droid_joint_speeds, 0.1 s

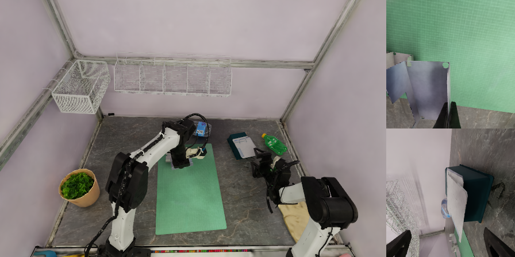R joints 4 110 35 59 -16 86, 455 -224 91, 90 34 -26, -25 -9 -97, 92. L joints -25 113 98 -71 4 47, 348 130 124, 1 -10 -100, -95 -31 2, 1. Camera -95 85 881, 66 1 -75, 7 -100 6

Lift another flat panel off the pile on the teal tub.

[0.00, 0.00, 0.00, 0.00, 0.00, 0.00, 0.00, 0.01, 0.13, -0.22, 0.16, -0.21, 0.45, 1.00]
